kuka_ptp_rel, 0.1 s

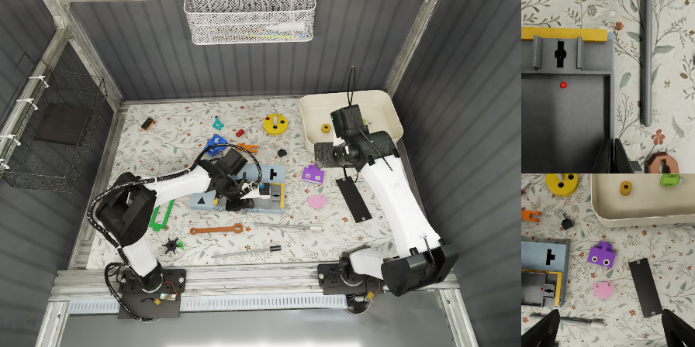R joints 15 70 78 -69 8 13, 277 -253 252, 50 0 -87, 0 -100 0, 93. L joints -43 102 63 -34 25 47, 224 -2 54, -8 -49 -86, -99 9 5, 3. Camera -182 -48 959, 50 1 -86, -3 -100 -3

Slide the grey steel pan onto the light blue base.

L: PTP_REL {A1 -0.01, A2 -0.03, A3 -0.13, A4 -0.68, A5 0.80, A6 -0.21}
L: GRIP(0.0)
